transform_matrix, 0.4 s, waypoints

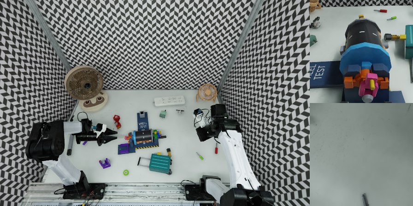R 248 -287 186, 38 18 -91, 43 -90 0, 0. L 265 179 120, 12 -98 -16, -99 -11 -5, 27. Camera -114 -60 871, 64 1 -77, 1 -100 -1
right matrix: 0.822 0.428 0.376 0.248 0.388 -0.904 0.181 -0.287 0.418 -0.003 -0.909 0.186; gripper: 0.000
left matrix: -0.028 -0.992 0.120 0.265 -0.168 -0.114 -0.979 0.179 0.985 -0.048 -0.164 0.120; gripper: 0.027

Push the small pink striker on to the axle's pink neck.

right matrix: 0.822 0.428 0.376 0.248 0.388 -0.904 0.181 -0.288 0.417 -0.003 -0.909 0.186
left matrix: 0.024 -0.992 0.121 0.260 -0.161 -0.123 -0.979 0.180 0.987 0.004 -0.163 0.116; gripper: 0.028
